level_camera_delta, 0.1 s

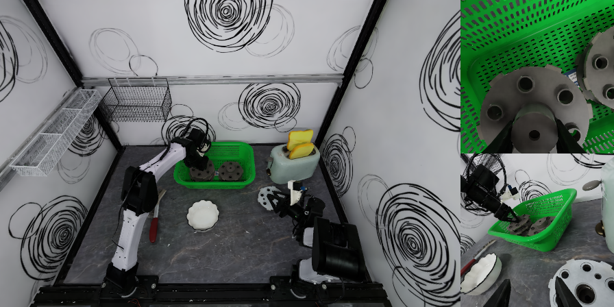R 170 755 452, -68 12 73, 68 48 55, 48. L -152 800 646, 15 94 32, 91 -1 -41, 43. Camera 882, -1 74 67, 100 1 0

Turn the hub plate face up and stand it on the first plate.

R463484499543490461499 L503470504506499498457
